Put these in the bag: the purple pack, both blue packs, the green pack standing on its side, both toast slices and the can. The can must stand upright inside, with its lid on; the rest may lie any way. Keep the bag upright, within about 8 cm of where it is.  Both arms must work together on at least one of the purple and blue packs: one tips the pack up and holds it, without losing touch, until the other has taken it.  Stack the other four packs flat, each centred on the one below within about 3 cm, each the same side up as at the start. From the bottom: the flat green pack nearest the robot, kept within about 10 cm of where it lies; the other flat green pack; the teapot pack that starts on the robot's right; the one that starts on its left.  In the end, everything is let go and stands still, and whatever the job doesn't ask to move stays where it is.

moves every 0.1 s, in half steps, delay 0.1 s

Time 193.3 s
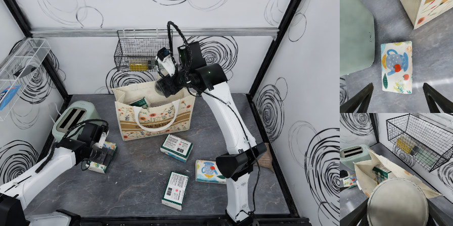C550 R497622396446560558568491572078 L425692355492590543595521476094

R494494501
R496496501
R499500504
hold
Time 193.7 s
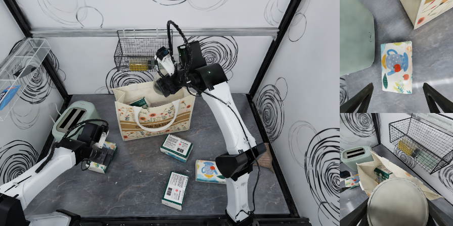C550 R496621396445560558568491573078 L425692355492590543595521476094

hold
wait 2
R494522517499498498500
R484546531497496495500
R483554537495494495500
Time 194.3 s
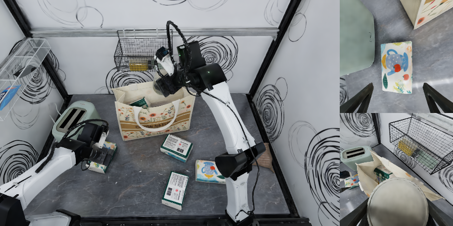C550 R495622397445560558567491574078 L425692355492590543595521476094

R482568543493494494500
R483572545493494494500
R487554538497494497500
R486558540497494497500
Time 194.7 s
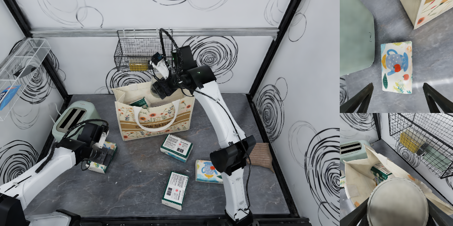C550 R491633403445564554564492576078 L425692355492590543595521476094

R488564542497494495500
R491560539497494495500
R489570537495492495500
R490570533496490493500
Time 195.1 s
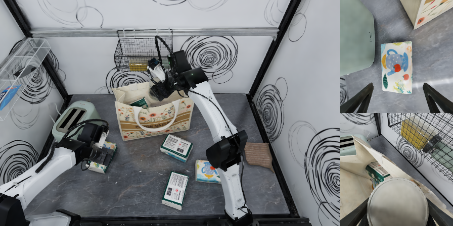C550 R488644409445567550561492579078 L425692355492590543595521476094

R494554527497492493500
R497562522499488485500
R502568517501484480500
R507574512505480468500
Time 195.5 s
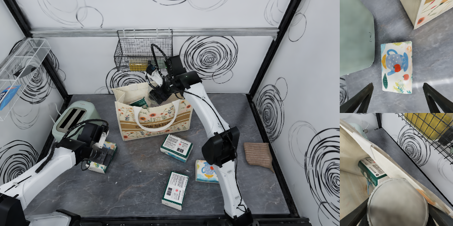C550 R486655414446570546556489582078 L425692355492590543595521476094

R515578508507480461500
R517580506511480455500
R519574505511482455500
R515564499507484463500
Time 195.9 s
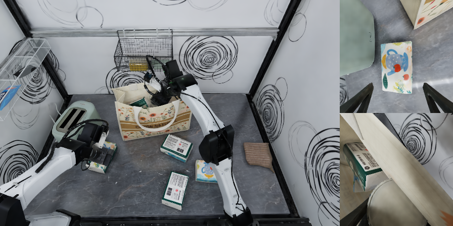C550 R487663416452575545546478586078 L425692355492590543595521476094

R515564497499490471500
R521564499493494478500
R523562497492496484500
R522552495491498486500
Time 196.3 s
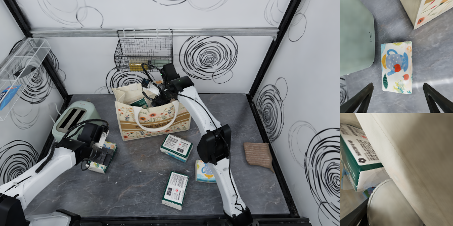C550 R487669417457578545537470588078 L425692355492590543595521476094

R522546495491500488500
R519526498496500493500
R520528501494500492500
R522534501494502492500
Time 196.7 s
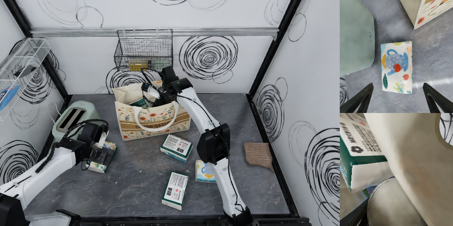C550 R487674416458580542534470589078 L425692355492590543595521476094

R522532501494502492500
R521532499492502492500
R519528496492502492500
R519528496492502492500
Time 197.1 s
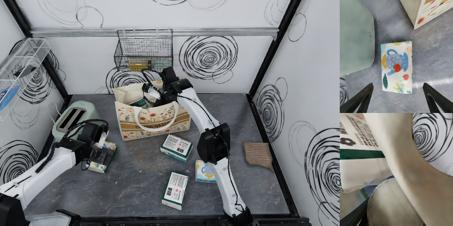C550 R488675417459581542533470590078 L425692355492590543595521476094

R519526496491502494500
R520524494491502494500
R520524494491504494500
R518522494491504494500
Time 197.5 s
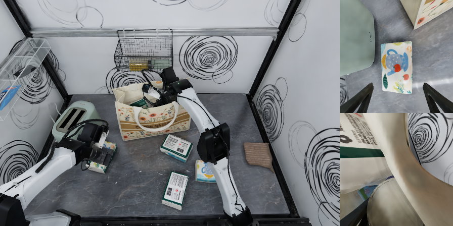C550 R488676417459581542532470590078 L425692355492590543595521476094

R514520493493502494500
R510516494495502495500
R505510497
R503508497
